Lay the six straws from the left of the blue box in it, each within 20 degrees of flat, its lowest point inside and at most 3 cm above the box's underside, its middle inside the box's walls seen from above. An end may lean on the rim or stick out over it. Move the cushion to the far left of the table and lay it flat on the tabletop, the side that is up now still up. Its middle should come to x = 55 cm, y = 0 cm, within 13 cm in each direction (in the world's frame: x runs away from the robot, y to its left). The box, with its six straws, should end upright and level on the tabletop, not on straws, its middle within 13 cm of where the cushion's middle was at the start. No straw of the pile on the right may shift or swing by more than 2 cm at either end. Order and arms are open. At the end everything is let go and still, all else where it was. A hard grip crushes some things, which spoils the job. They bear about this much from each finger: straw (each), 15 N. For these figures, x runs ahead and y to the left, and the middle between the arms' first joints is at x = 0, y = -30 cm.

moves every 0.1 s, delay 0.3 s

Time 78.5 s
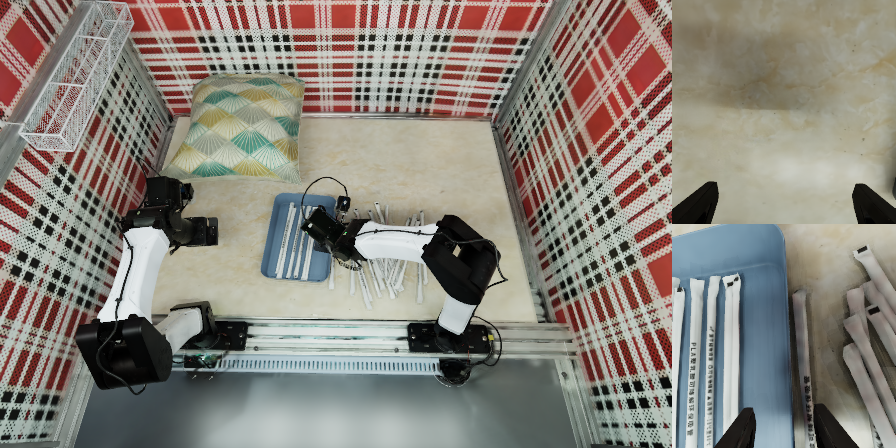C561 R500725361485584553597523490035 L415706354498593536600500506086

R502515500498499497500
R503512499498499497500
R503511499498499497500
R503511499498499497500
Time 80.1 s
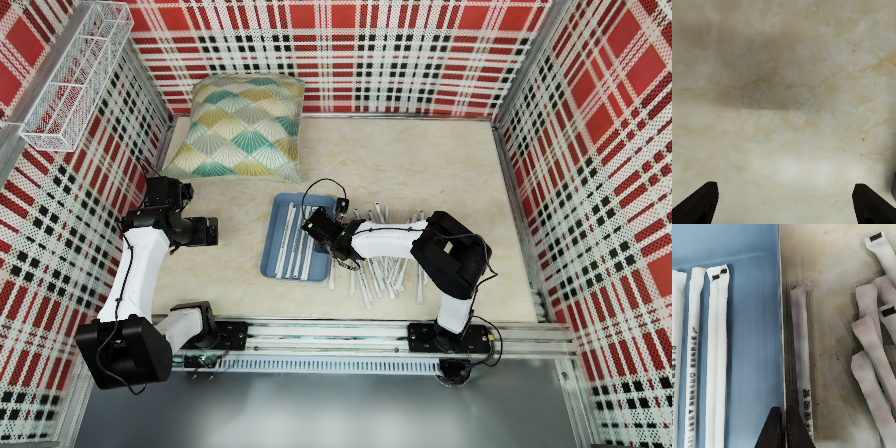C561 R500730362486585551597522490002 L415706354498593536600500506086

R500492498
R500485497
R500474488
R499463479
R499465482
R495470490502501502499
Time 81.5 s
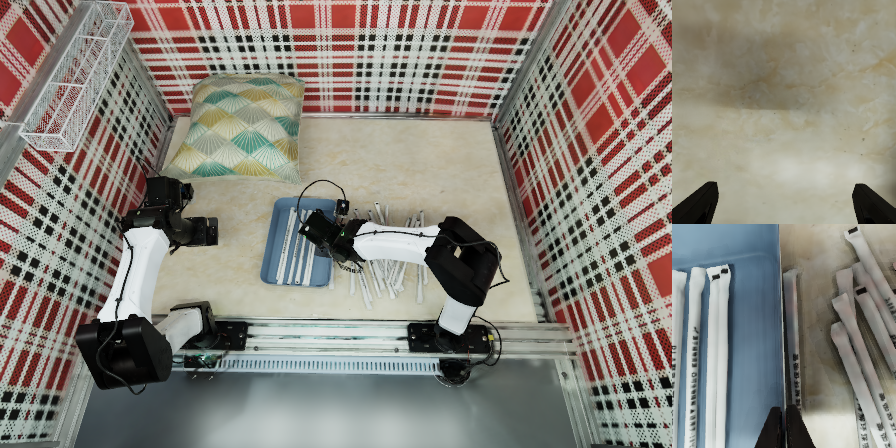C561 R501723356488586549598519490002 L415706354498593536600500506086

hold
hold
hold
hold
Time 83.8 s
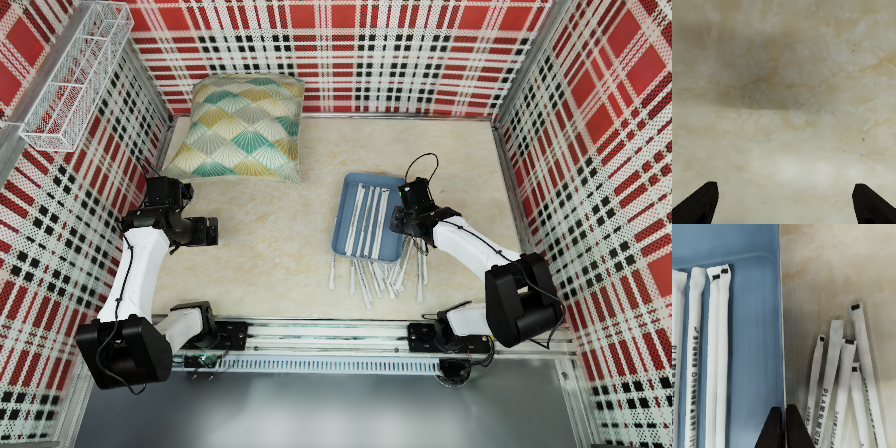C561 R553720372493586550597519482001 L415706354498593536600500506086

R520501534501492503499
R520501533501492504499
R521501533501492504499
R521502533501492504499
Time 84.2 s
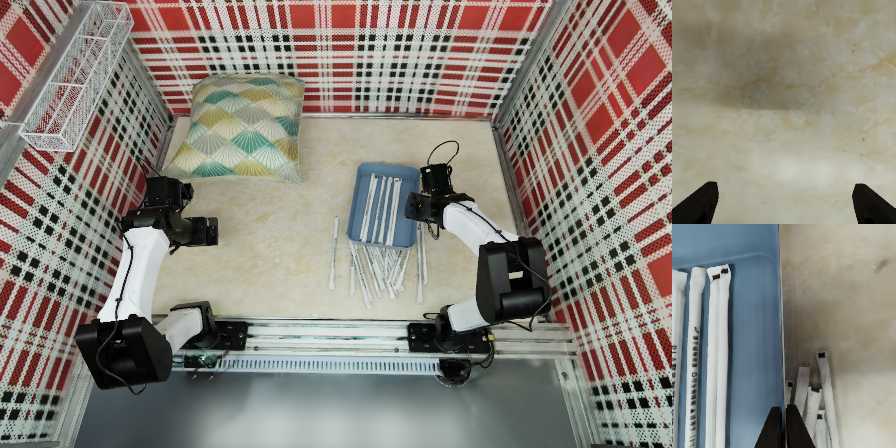C561 R563719383492586550597518483001 L415706354498593536600500506086

R521504532500492504499
R522505531499493504499
R522506529499493504499
R522506527498493504499
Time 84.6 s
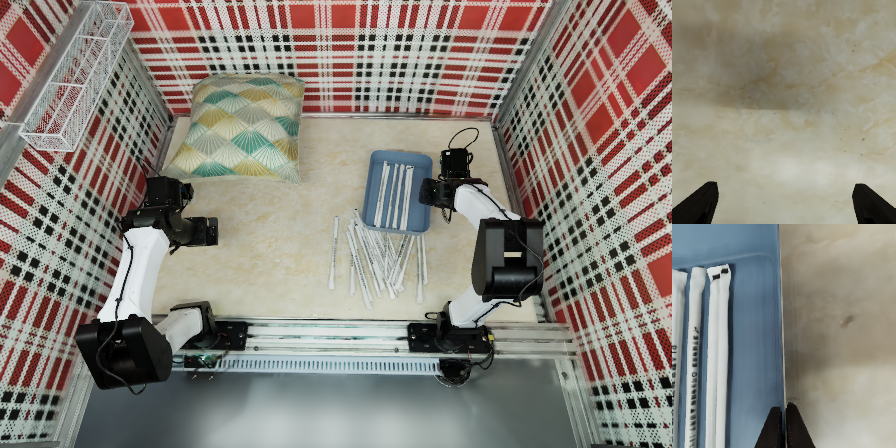C561 R573718394492585552597519484001 L415706354498593536600500506086

R522507527498493504499
R523508527498493504499
R523509526498494505499
R523510525497494505499
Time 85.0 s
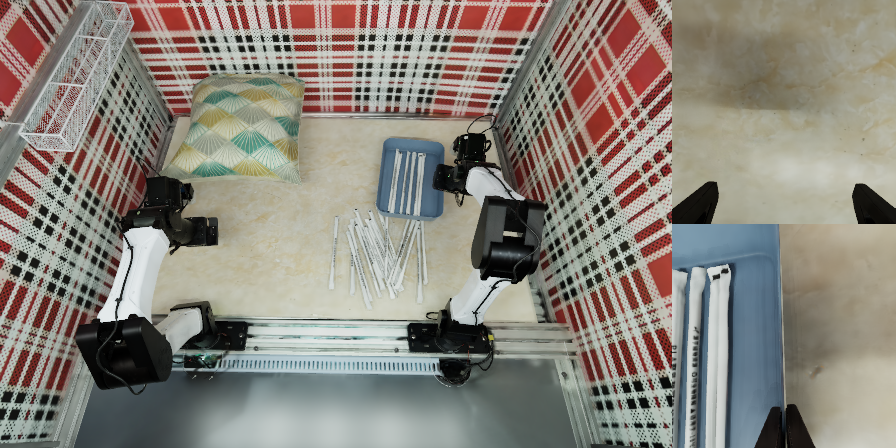C561 R583717405492585552597518485001 L415706354498593536600500506086

R523511525497494505499
R522511525497494505499
R522512524497494506499
R523512524497494506499
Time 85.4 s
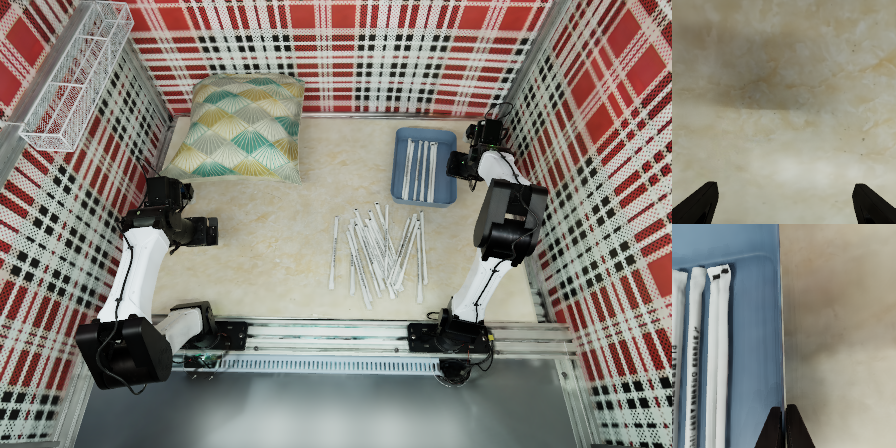C561 R594717415493585553597518485001 L415706354498593536600500506086

R523513523497494506499
R522516522496495506499
R519518519496495507499
R511520512496495507499
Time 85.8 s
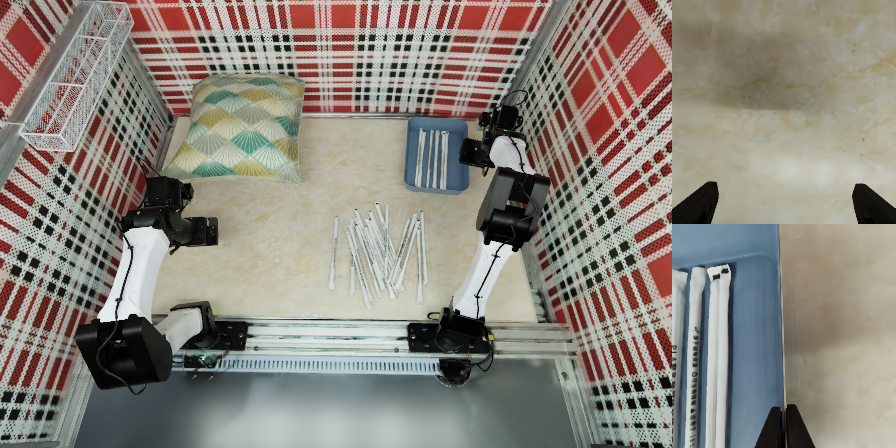C561 R605716426493584553598517486001 L415706354498593536600500506086

R504527503496495507499
R498532498496495507499
R497533498497495507499
R498532500498495507499
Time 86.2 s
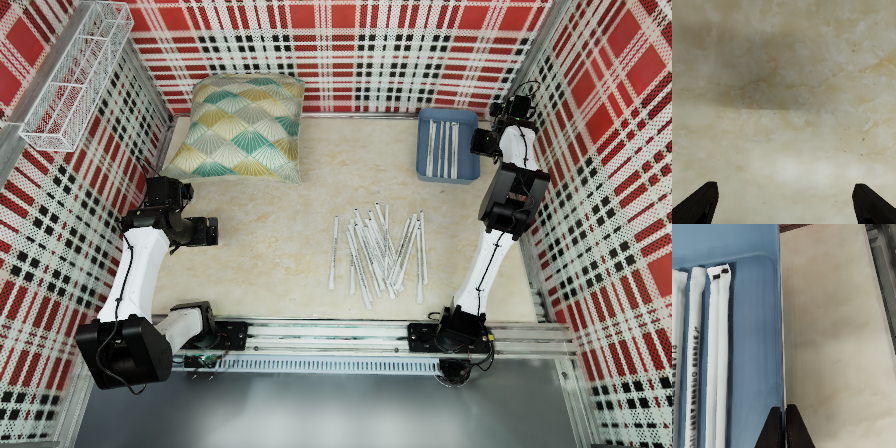C561 R612717433493585553598517486001 L415706354498593536600500506086

R499529501499496506499
R498525501500496506499
R498523501500496505499
R497524500500496505499
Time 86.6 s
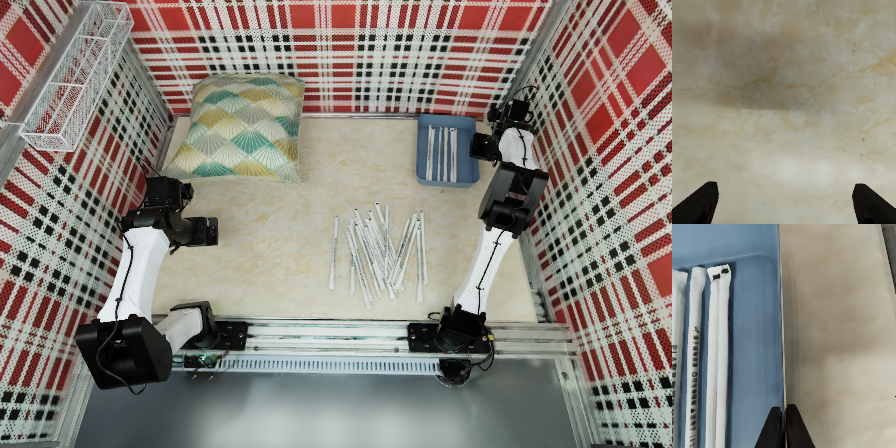C561 R612723433491586550597518486001 L415706354498593536600500506086

R496527499499496506499
R496529497499496506499
R495528496498496506499
R495525495498496506499
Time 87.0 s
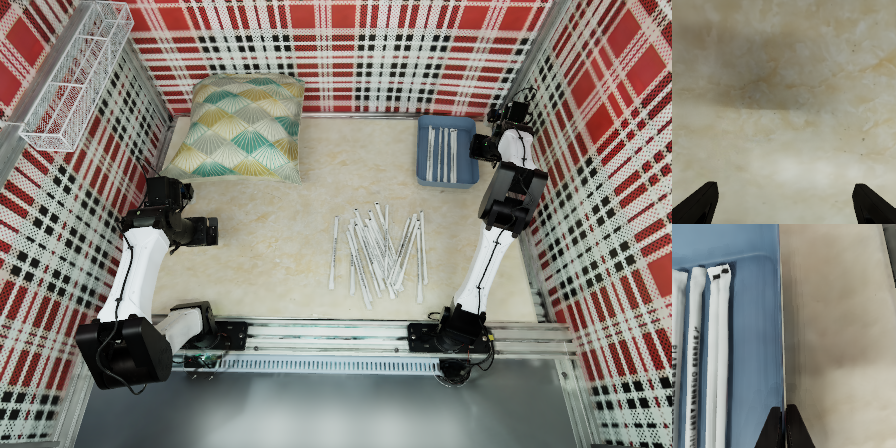C561 R613724434492585551598517487001 L415706354498593536600500506086

R495523495498496506499
R495522495498497506499
R495522495498497506499
R495522495498497506499
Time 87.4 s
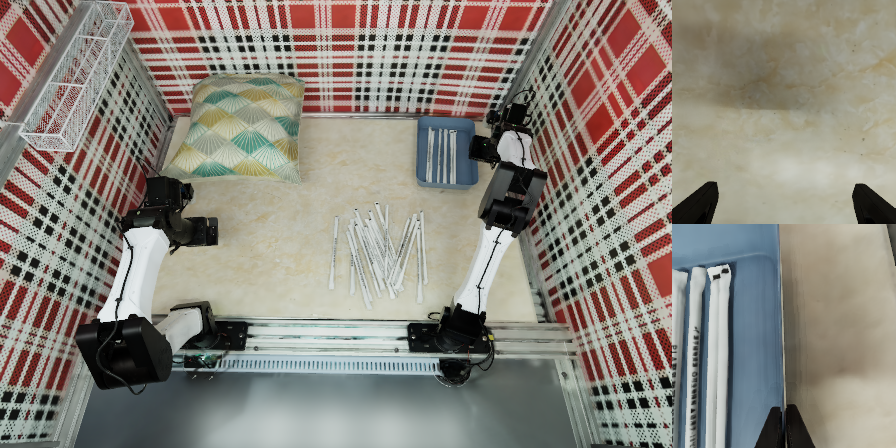C561 R613725434492585551598517487001 L415706354498593536600500506086

R496520495498497506499
R497514496499497505499
R498507497499498502499
R497504497
R498505497
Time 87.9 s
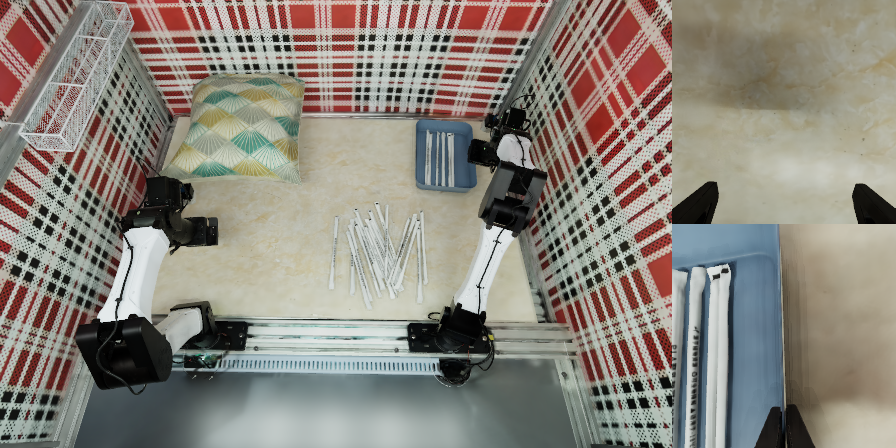C561 R612729434486585551597522489001 L415706354498593536600500506086

R498505497
R498504497
R499504497
R499504497
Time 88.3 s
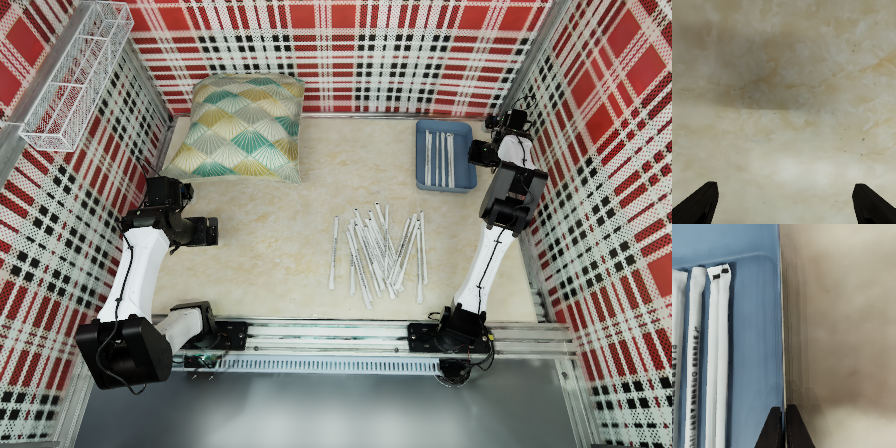C561 R612729433485584551597523490001 L415706354498593536600500506086

R500504497
R500504497
R500504497
R500504497
R500503497
R500504497498500500527
R500504497498500500527
R501502498499501500519
R502494503
R503490505503501499500
R503490505503501499500
R506474494503501499500
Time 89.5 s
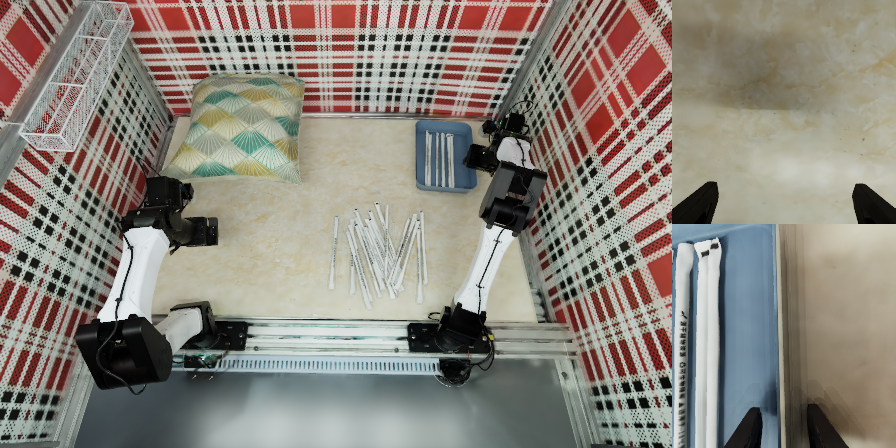C561 R611733431484586548597523490027 L415706354498593536600500506086

R508458483503501499500
R509445470503501499540
R512432463504501499540
R511430459506500498523
R506437456505499499500
R500458468504498500500
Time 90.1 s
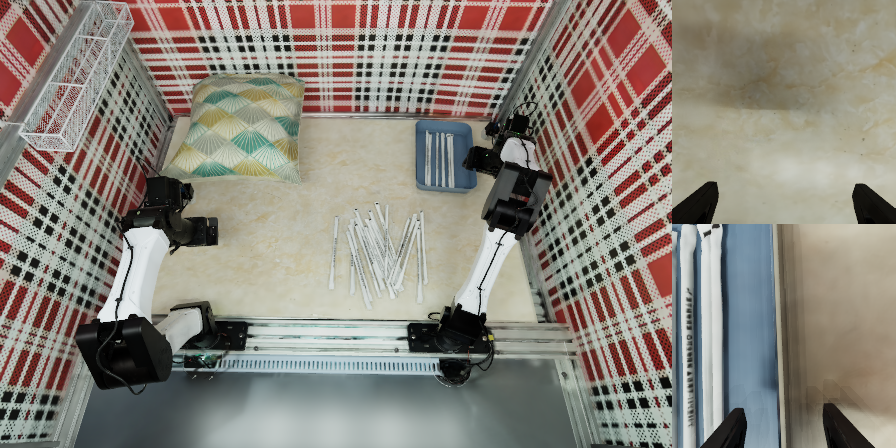C561 R613726423485587546597523488067 L415706354498593536600500506086

R497474485503498501500
R496485497503498501500
R496489499502498502500
R496489500503498502500
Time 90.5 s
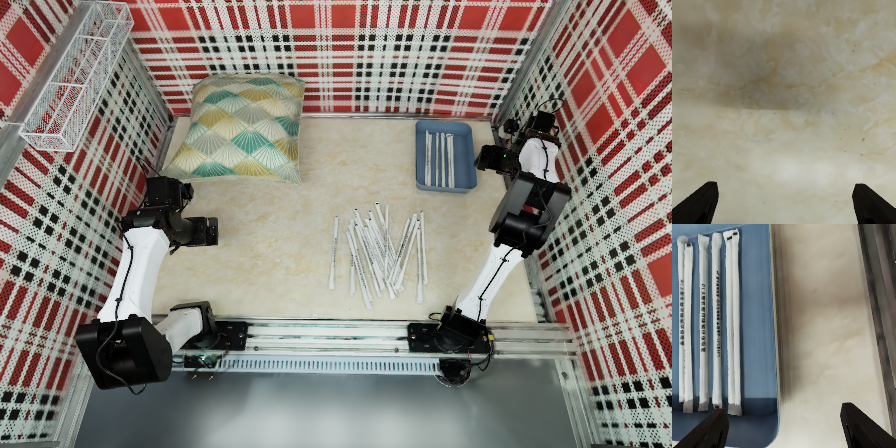C561 R615712412487587548597521488069 L415706354498593536600500506086

R497489501503499502500
R498489501503499501500
R499489501
R500490501
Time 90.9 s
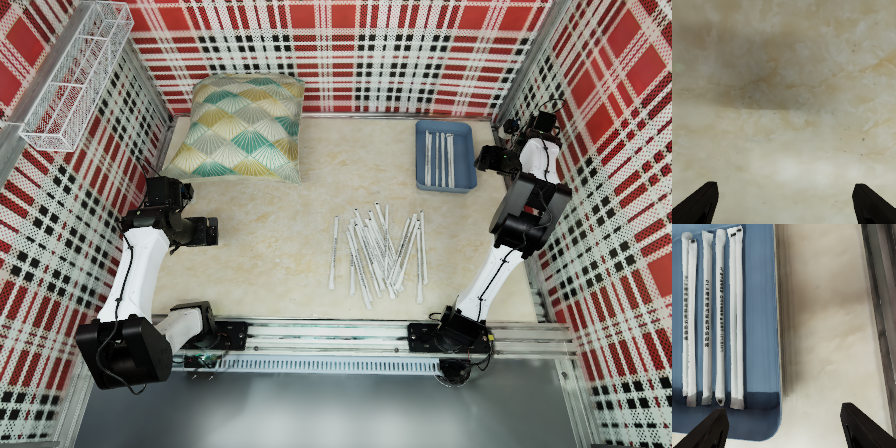C561 R614712412485587548597523489069 L415706354498593536600500506086

R501491501
R502493501
R502496501
R502499501
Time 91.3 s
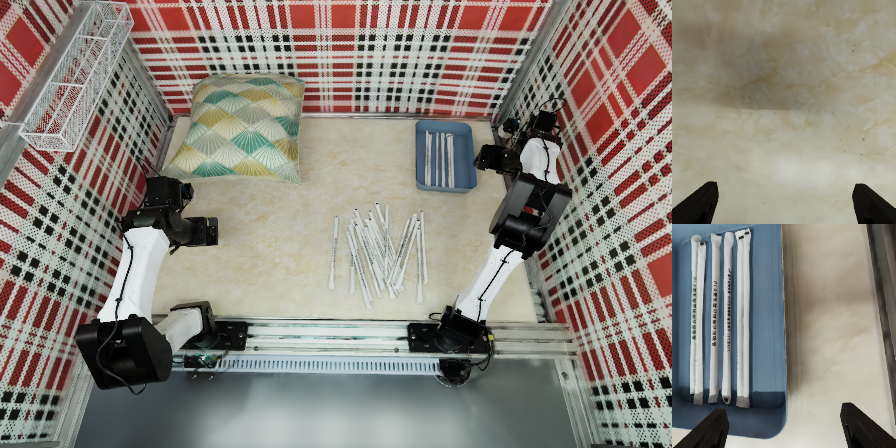C561 R614710412484586549597523490069 L415706354498593536600500506086

R501499501
R501499502
hold
R501499502
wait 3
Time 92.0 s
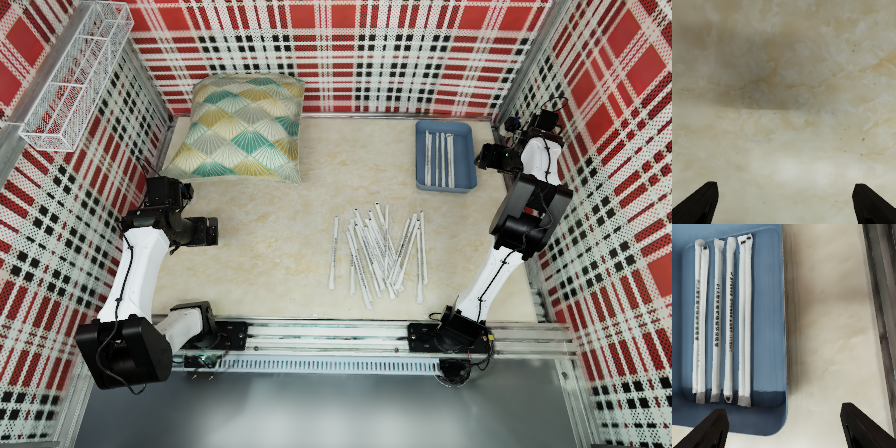C561 R614710412485585550597523490069 L415706354498593536600500506086

hold
hold
hold
hold
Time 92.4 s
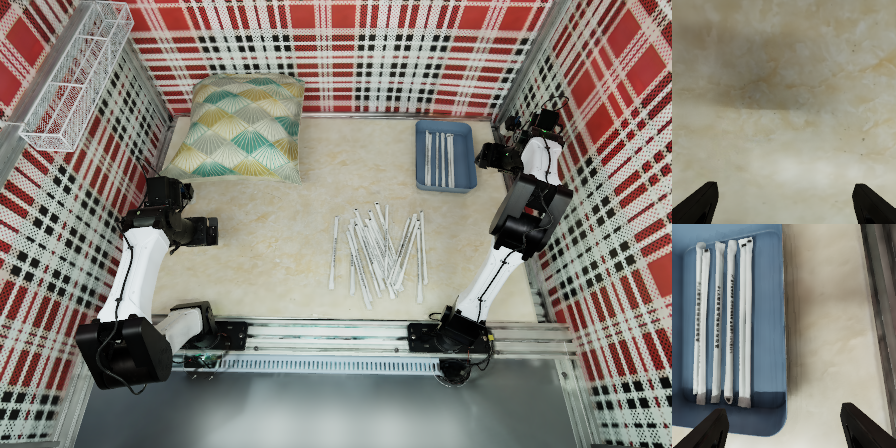C561 R614709412485585550597523490069 L415706354498593536600500506086

hold
hold
hold
hold
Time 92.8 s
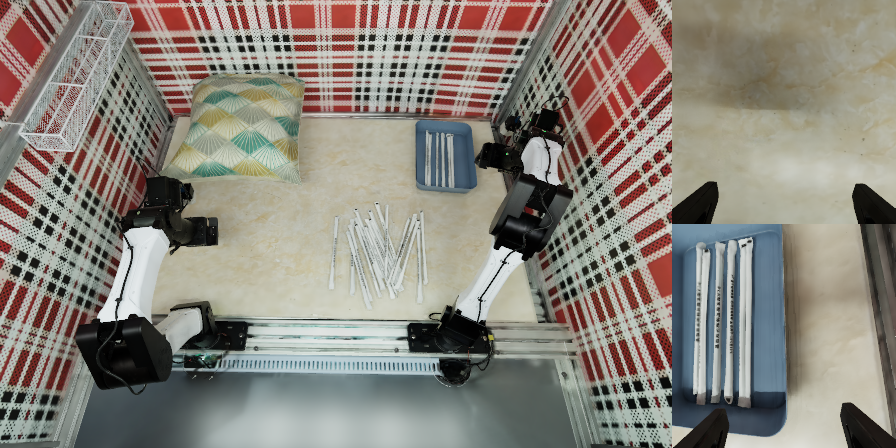C561 R614709412485585550597523490069 L415706354498593536600500506086

hold
hold
hold
hold
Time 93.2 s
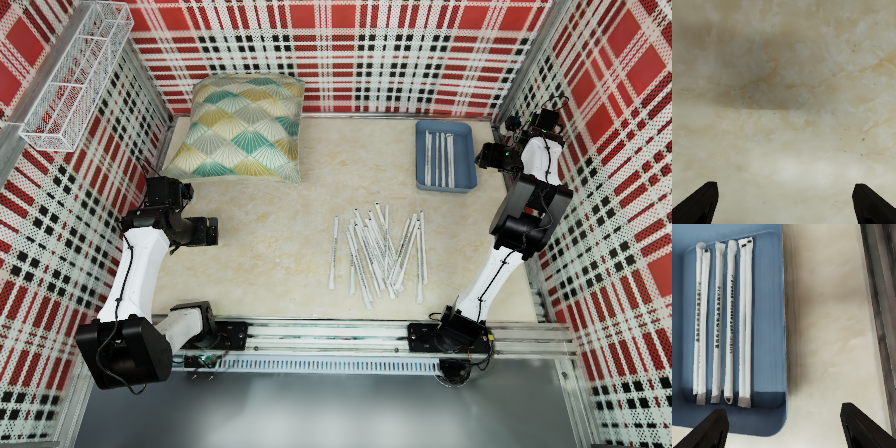C561 R614709412485585550597523490069 L415706354498593536600500506086

hold
hold
hold
hold
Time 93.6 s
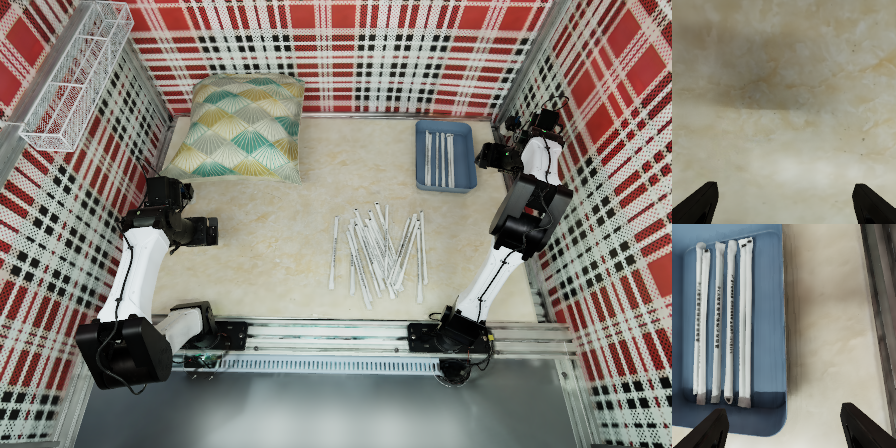C561 R614709412485585550597523490069 L415706354498593536600500506086

done
